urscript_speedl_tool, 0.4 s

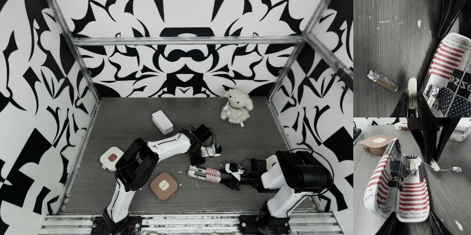R 219 868 331, -91 35 24, 26 1 97, 43. L 125 837 395, 35 94 3, 10 -1 -100, 11. Camera 885, 1 78 63, 100 -1 0

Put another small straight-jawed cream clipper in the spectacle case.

speedl(in_tool([0.000, 0.000, 0.000, 0.00, 0.00, 0.00]), a=5) # right
rq_move(255) # right
speedl(in_tool([-0.024, 0.026, 0.008, -0.19, 0.09, 0.46]), a=5) # left
rq_move(255) # left
